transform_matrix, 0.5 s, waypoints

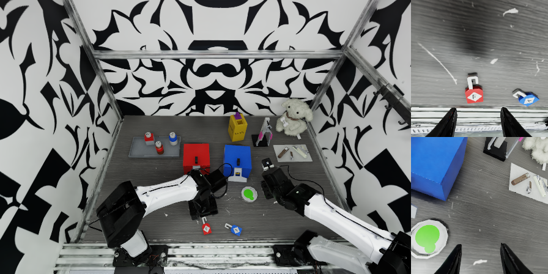R 256 -219 120, 67 -11 -74, 20 -93 32, 44. L 132 60 65, -14 -13 -98, 21 -97 10, 50. Camera -128 72 892, 63 -1 -78, -1 -100 1
right matrix: 0.719 0.199 0.666 0.256 0.361 -0.926 -0.112 -0.219 0.595 0.321 -0.737 0.120; gripper: 0.044
left matrix: 0.967 0.210 -0.144 0.132 0.192 -0.973 -0.131 0.060 -0.168 0.099 -0.981 0.065; gripper: 0.050

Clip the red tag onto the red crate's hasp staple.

right matrix: 0.715 0.207 0.668 0.257 0.367 -0.924 -0.106 -0.220 0.596 0.321 -0.736 0.117; gripper: 0.043
left matrix: 0.935 0.253 -0.250 0.113 0.244 -0.968 -0.065 0.059 -0.258 0.000 -0.966 0.058
